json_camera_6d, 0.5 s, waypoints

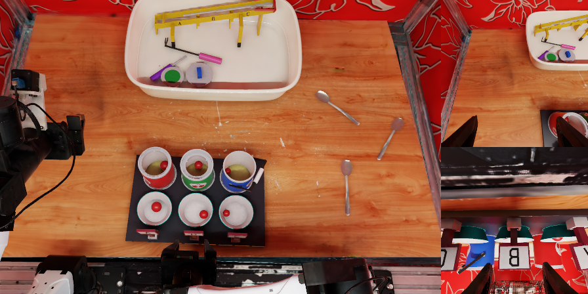R -62 210 754, -1 -38 93, -100 -4 -2, 53. L -301 -50 649, -1 -47 88, 100 3 3, 80. Camera 860, 3 -37 -93
{"right": {"position": [-0.062, 0.210, 0.754], "rotation": [-0.048, 0.924, 0.378, -0.999, -0.042, -0.024], "gripper": 0.053}, "left": {"position": [-0.301, -0.050, 0.649], "rotation": [0.038, -0.883, -0.468, 0.999, 0.026, 0.031], "gripper": 0.080}}

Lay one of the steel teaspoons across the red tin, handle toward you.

{"right": {"position": [-0.009, 0.229, 0.706], "rotation": [-0.362, 0.883, 0.298, -0.931, -0.360, -0.065], "gripper": 0.054}, "left": {"position": [-0.301, -0.050, 0.649], "rotation": [0.038, -0.883, -0.469, 0.999, 0.026, 0.031], "gripper": 0.081}}
